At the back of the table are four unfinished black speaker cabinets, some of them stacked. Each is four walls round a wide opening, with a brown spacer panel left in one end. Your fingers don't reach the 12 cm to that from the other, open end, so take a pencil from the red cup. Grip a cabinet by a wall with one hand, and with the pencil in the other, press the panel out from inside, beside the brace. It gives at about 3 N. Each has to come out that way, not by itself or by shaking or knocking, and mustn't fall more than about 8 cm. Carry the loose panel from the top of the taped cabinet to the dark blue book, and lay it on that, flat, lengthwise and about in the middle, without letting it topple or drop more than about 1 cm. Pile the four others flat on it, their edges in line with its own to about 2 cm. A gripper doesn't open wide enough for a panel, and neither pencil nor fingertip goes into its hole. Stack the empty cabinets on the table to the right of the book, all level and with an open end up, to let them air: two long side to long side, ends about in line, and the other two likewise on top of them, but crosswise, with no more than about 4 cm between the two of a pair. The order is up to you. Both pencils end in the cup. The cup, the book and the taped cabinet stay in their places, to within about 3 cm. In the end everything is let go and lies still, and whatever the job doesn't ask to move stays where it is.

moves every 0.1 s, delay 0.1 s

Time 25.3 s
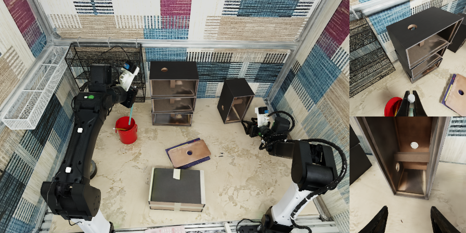C550 R599699411468528591595506531059 L470632390545545577584508446004

R518490526523514499500 L519458459510510487497
R517488523523514499500 L517461462509509488497
R515483518520512500500 L515469470508508491497
R512477512517509500500 L513472473507507492497
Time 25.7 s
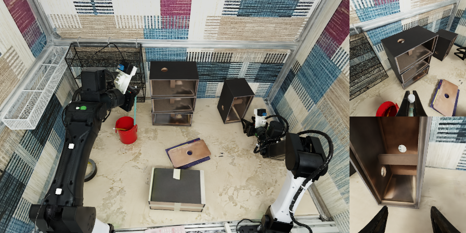C550 R601703416476519595597502524059 L473624382552536577582504442004

R510473509514507501500 L512475475506507493497
R509476507512505501500 L511477475506506493497
R507482505509504502500 L510477475506506494497
R506486503507504502500 L510478476506506495497
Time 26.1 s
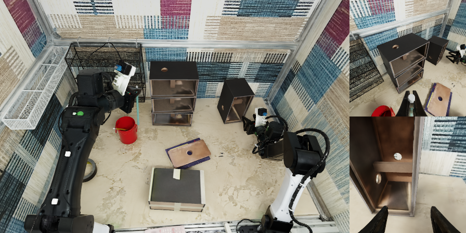C550 R602700417478513597598499522059 L475621377557532576580502440004

R506489503506504502500 L509479479506505496497
R505490502506503502500 L508482480505505496497
R504493502505502501500 L507484481505505496497
R503495501503501500500 L507483481505504496497
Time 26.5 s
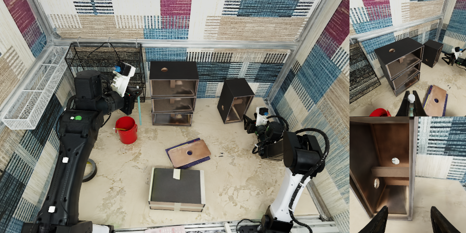C550 R603698418481509598598500520059 L476618375559528575578501438004

R502496500 L506484482505504497497
R501497500 L505484484504504497497
L505486486504504498497
L504488487503503498497
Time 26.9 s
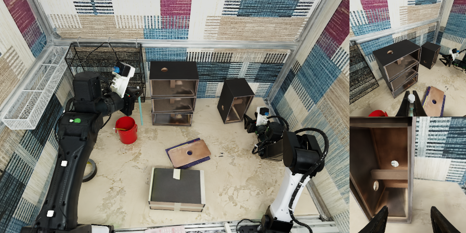C550 R604697418481507598598500519059 L477617373561526575578500437004

L503488488503503499497
L503488488503502499497
L503489489503502499497
L502492491503502499497
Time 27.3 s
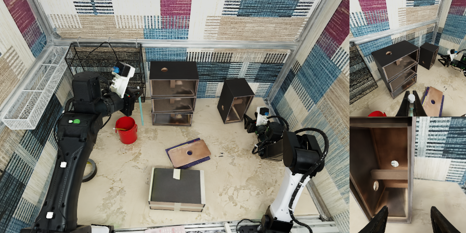C550 R604697418481507598598500519059 L477614371562524575577501436004

L501496495
hold
L500504503
L499505504
